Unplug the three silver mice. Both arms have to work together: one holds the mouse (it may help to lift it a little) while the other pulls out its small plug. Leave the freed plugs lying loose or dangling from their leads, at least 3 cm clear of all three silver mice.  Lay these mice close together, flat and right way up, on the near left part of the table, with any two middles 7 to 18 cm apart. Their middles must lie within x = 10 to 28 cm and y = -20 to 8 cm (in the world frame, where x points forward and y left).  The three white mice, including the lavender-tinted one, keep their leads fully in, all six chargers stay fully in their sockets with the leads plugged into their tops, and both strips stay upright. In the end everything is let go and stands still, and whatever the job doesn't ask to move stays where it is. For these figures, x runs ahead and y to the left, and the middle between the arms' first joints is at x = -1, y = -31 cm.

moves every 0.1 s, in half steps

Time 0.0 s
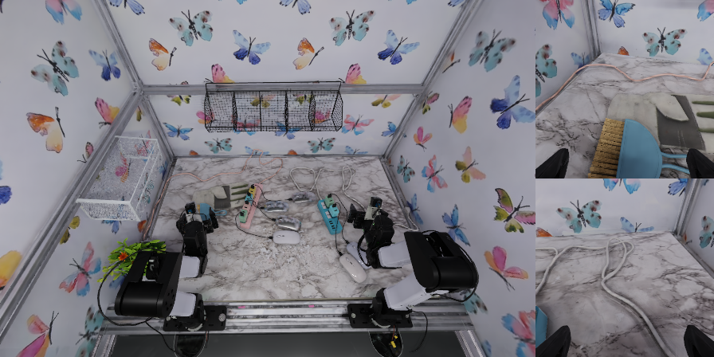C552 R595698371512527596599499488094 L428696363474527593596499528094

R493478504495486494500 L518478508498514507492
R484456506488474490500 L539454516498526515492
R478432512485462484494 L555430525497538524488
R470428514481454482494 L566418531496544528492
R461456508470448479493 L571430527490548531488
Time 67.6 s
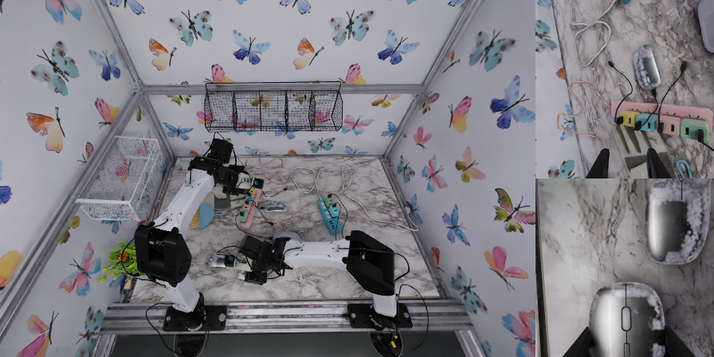C552 R478715309456590500505502600055 L479667374548580534479549415029

R481532503 L503496497
R483528505503502503516 L501500499
R484524504503502503516
R486522502503502503513
R490524501
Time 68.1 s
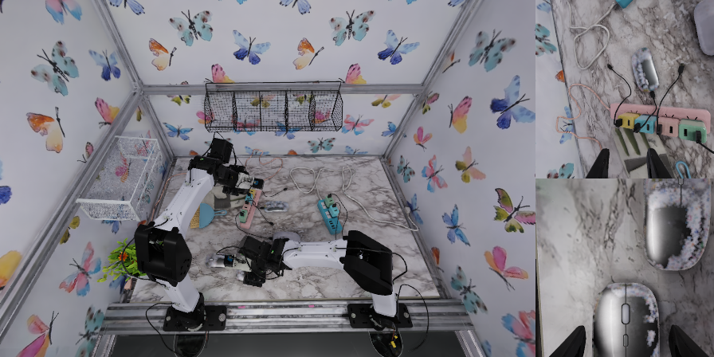C552 R477716310455589501505502600069 L480667373549580533478548415029

R490524501
R492524500
R493520501
R496514501
R499506501
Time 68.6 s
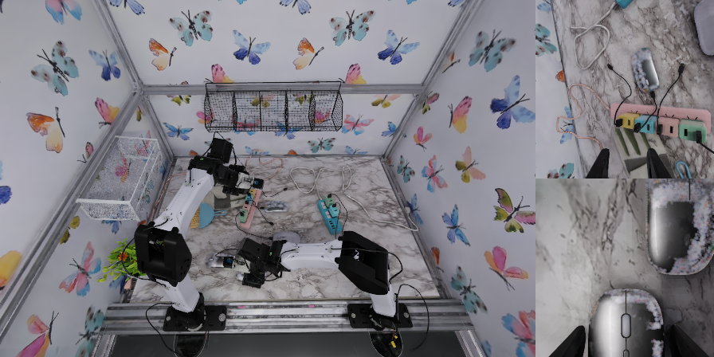C552 R476718310455589502505501600069 L480667373549580533478548415029

hold
hold
R500484500
R501466499
R520438498
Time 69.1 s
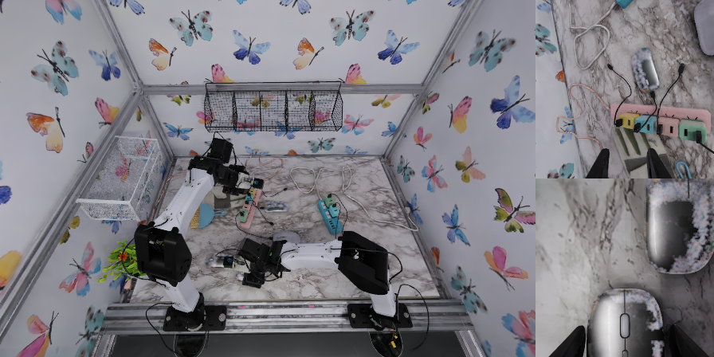C552 R477719310456590502506501600069 L480667373549580533478548415029

R538406498
R553400519
R563410540503496506500
R574442554
R575474562497492497500
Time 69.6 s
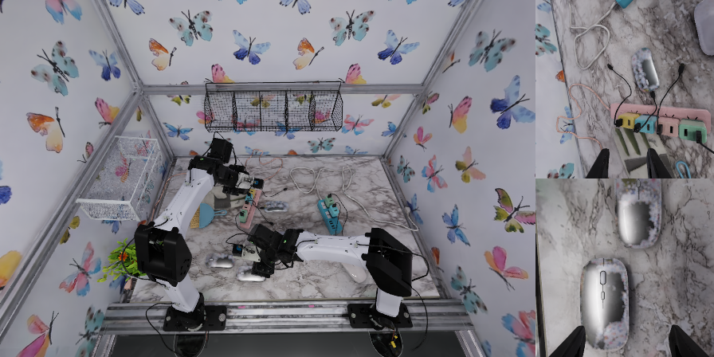C552 R486706317454589504508499600069 L480667373549580533478548415029

R567484558494488497500
R558480558496486501500
R539476537497486503500
R532474538498484504500
R529472547498484504500
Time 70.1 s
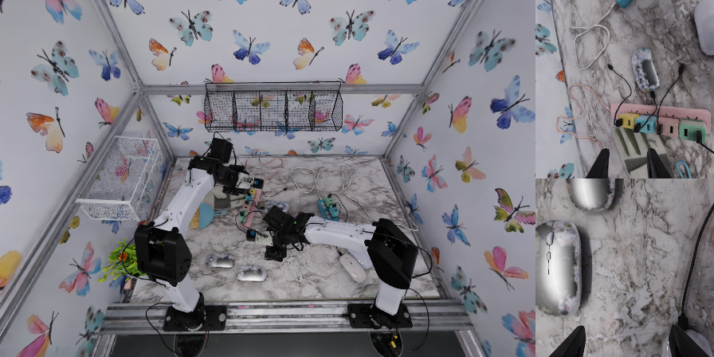C552 R496707329457590502506501600069 L480667374549580533478548415029

R531470561498484507500
R522472553498488507500
R515484552496488504500
R507492553494486503500
R505492568494486503500
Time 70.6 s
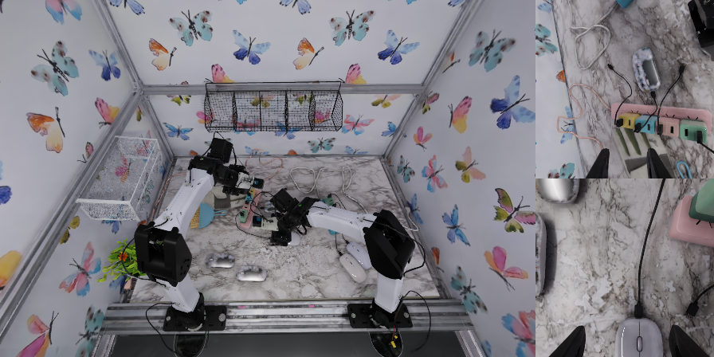C552 R499706343455589502503500600070 L480667374549580533478549415029

R509490551496490504500
R512490552496490504500
R509490551494488503500
R504490570494488503500
R507490553494490503500
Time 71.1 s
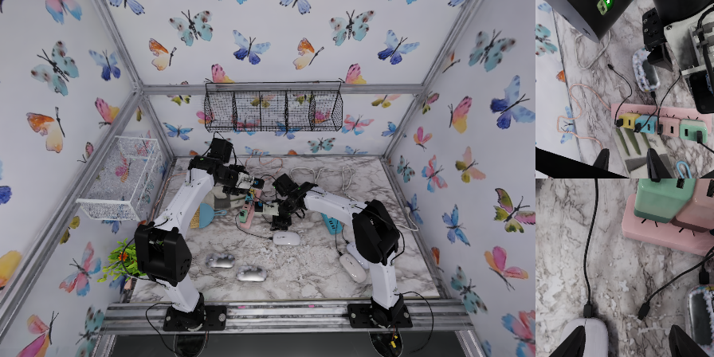C552 R500706359454589502502499600070 L480667374549580533478549415029

R515492549493490501500
R512492549491488502500
R506490560493488504500
R512494546493492504500
R515496532490492501500
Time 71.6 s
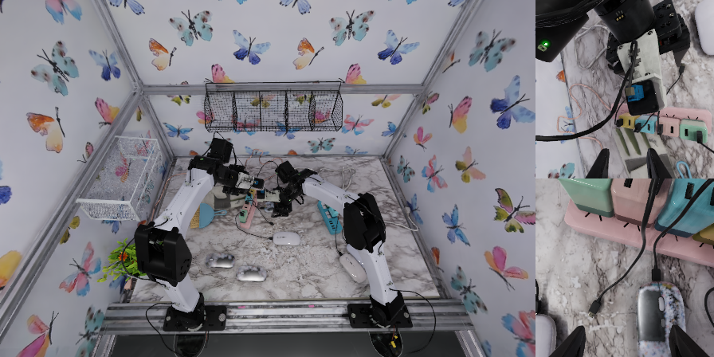C552 R502707372454589501500498600070 L480667374549580533478549415029

R512492522490492501500
R505490523491492502500
R509492516491492502500
R511494509491494502500
R511492506491494502500
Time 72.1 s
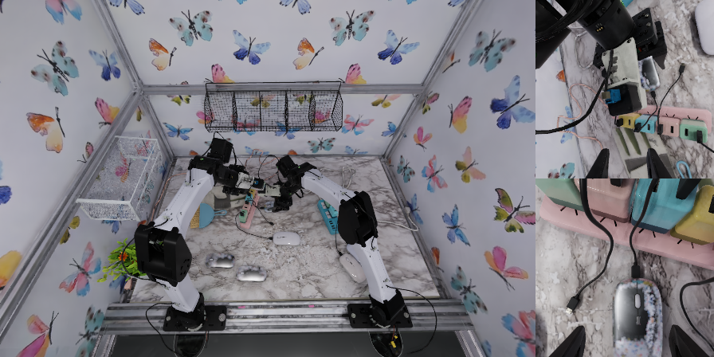C552 R502707379455589500498499600070 L480667374549580533478549415029

R508492506491494502500
R505492506491494505500
R505492506491494505500
R508494503490496504500
R507492499491496502500
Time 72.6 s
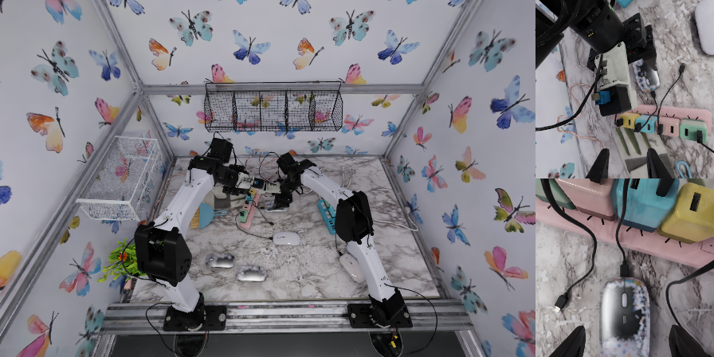C552 R503708382454589500497499600070 L480667374549580533478549415029

R506492492491496502500
R506490489493496504500
R505490490493496504500
R505490490493496504500
R505490493496496504500
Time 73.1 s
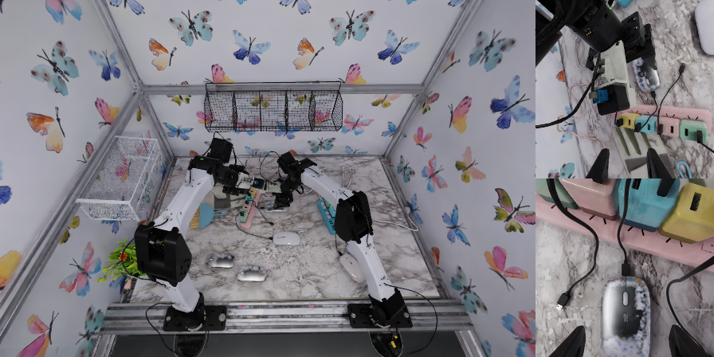C552 R503707382454589498496500600070 L480667374549580533478549415029

R503494494
R502498496
hold
hold
hold
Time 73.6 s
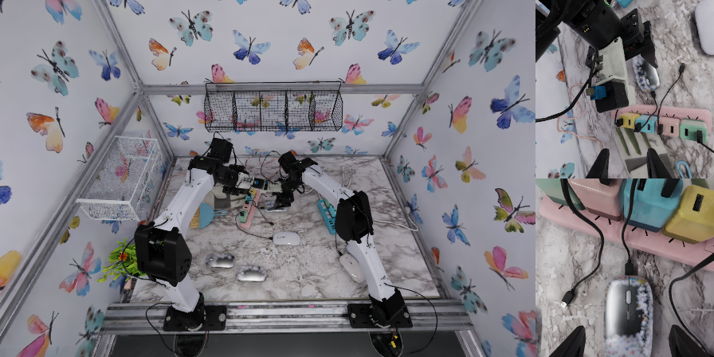C552 R503707381453588496495502600070 L480667374549580533478549415030

hold
R501510501500504500500
R501522501
R503532500499506499500
R501528504500508500500
R500520508504508502500
R501514510504508502500
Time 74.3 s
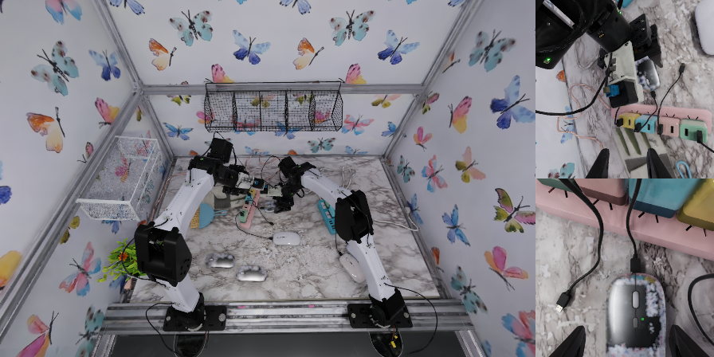C552 R504713380454589494496505600070 L480667374549580533478549415030

R501512510504508502500
R498508513507506502500
R498502513507506502500
R501504510507504502500
R501504510506504500500
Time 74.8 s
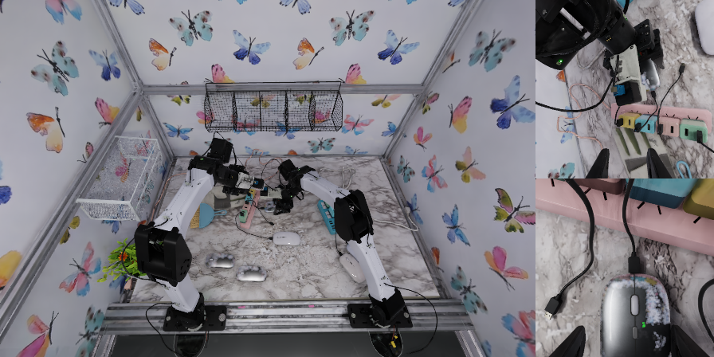C552 R504717380454588495497504600070 L480667374549580533478549415030

R502506509504504502500
R501506510504504502500
R501512507
R501510507
R501506507
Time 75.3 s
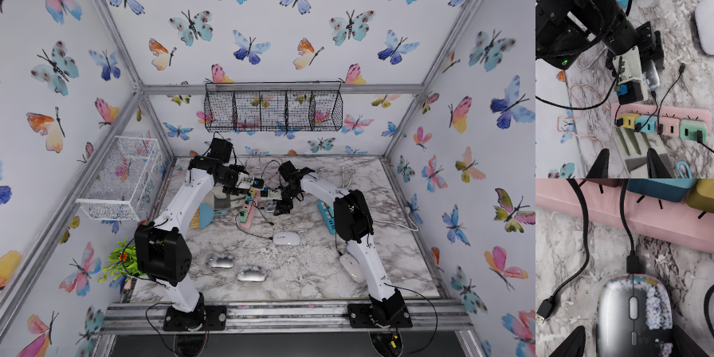C552 R504719380453588496497504600070 L480667374549580533478549415030

R501504507
R503504506
R501504504
R501504504
R503502503
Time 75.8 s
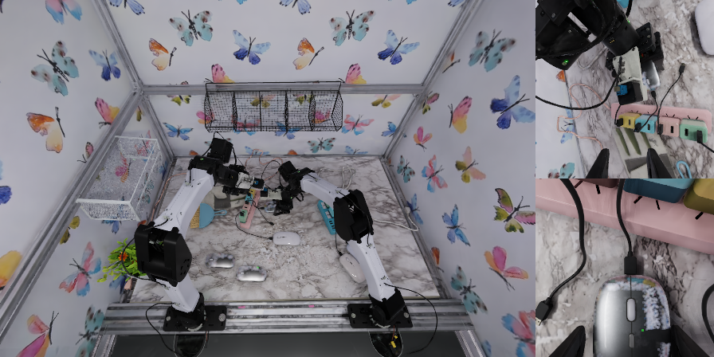C552 R504719381453588496498503600070 L480667374549580533478549415030

R503500503
hold
R503498503
hold
hold
